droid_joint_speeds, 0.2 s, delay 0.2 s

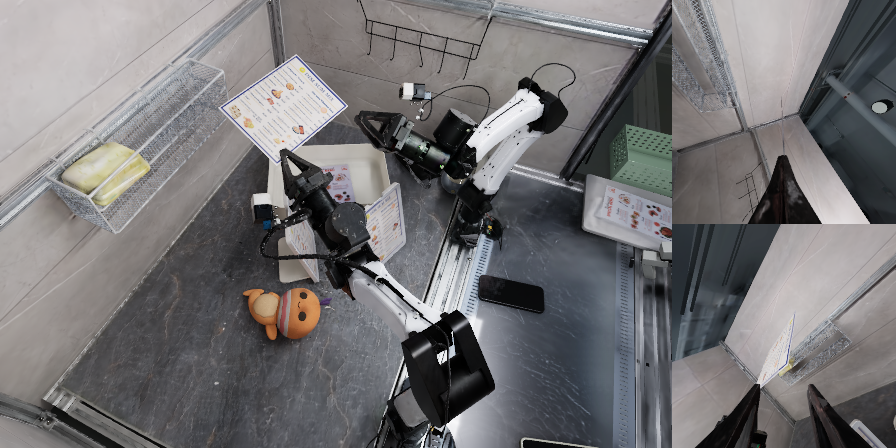R joints 53 64 41 54 41 29, 286 -111 435, 91 12 39, 38 -59 -71, 50. L joints -36 83 55 53 -7 -83, 374 54 442, 79 -43 43, -40 16 90, 0. Camera 75 510 955, 24 -55 -80, -92 -40 0

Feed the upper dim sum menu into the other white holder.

[-0.09, 0.07, 0.07, -0.06, -0.06, 0.74, 0.47, 0.00, 0.00, 0.00, 0.00, 0.00, 0.00, 1.00]
